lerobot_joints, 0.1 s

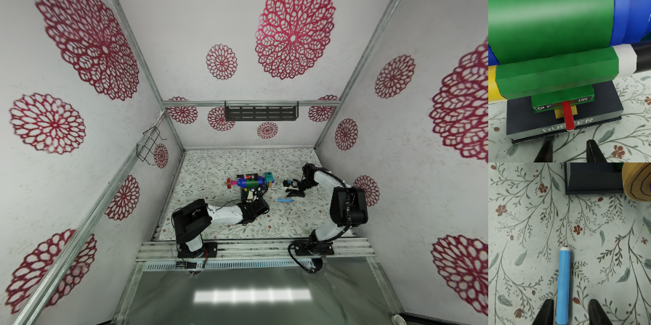R joints -2 96 63 -60 -37 -92, 281 -213 85, 1 58 -81, 100 0 1, 27. L joints -66 96 49 -9 -40 -44, 248 9 73, 77 -14 -63, -17 -98 0, 27. Camera -137 65 878, 65 -1 -76, -2 -100 0
{"right_j1.pos": -1.8, "right_j2.pos": 95.8, "right_j3.pos": 62.6, "right_j4.pos": -59.7, "right_j5.pos": -36.5, "right_j6.pos": -91.9, "right_grip.pos": 29, "left_j1.pos": -65.9, "left_j2.pos": 96.1, "left_j3.pos": 48.6, "left_j4.pos": -8.7, "left_j5.pos": -40.1, "left_j6.pos": -44.2, "left_grip.pos": 29}

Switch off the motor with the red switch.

{"right_j1.pos": -1.8, "right_j2.pos": 95.8, "right_j3.pos": 62.6, "right_j4.pos": -59.7, "right_j5.pos": -36.5, "right_j6.pos": -91.9, "right_grip.pos": 30, "left_j1.pos": -65.7, "left_j2.pos": 96.2, "left_j3.pos": 48.8, "left_j4.pos": -9.2, "left_j5.pos": -40.2, "left_j6.pos": -43.9, "left_grip.pos": 30}
